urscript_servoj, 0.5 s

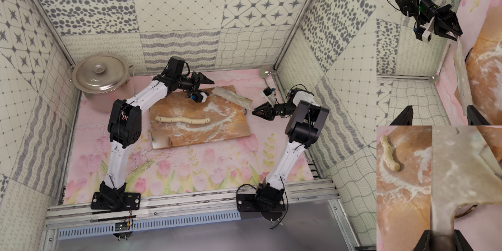R joints -24 129 97 -68 -57 -77, 420 -330 72, 25 81 -53, 80 -48 -36, 27. L joints -28 128 110 -16 53 101, 450 -83 204, 7 -94 -33, -33 29 -90, 58. Camera -185 20 944, 51 -1 -86, 1 -100 2
servoj([-0.4156, 2.2517, 1.6846, -1.1838, -0.9951, -1.3472]) # right
rq_move(180) # right
servoj([-0.4901, 2.2327, 1.9224, -0.2870, 0.9203, 1.7640]) # left
rq_move(90) # left

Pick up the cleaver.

servoj([-0.4142, 2.2473, 1.6795, -1.1761, -1.0240, -1.3548]) # right
rq_move(255) # right
rq_move(87) # left
